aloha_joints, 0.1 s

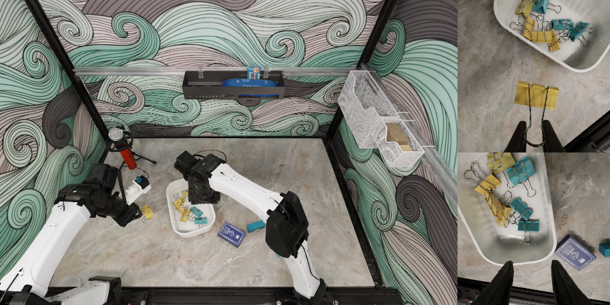R joints 51 118 112 -72 5 46, 290 31 158, 20 11 -97, 9 -99 -9, 37. L joints -4 66 60 -66 14 32, 231 248 174, 28 -27 -92, -62 -78 3, 18. Camera -134 -60 893, 66 0 -75, 0 -100 0
[-0.064, 1.152, 1.044, -1.153, 0.247, 0.558, 0.20, 0.883, 2.057, 1.953, -1.249, 0.082, 0.799, 0.40]

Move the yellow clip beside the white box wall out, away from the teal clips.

[0.102, 1.032, 0.976, -1.221, 0.274, 0.684, 0.00, 0.898, 2.172, 2.067, -1.337, 0.093, 0.874, 0.40]
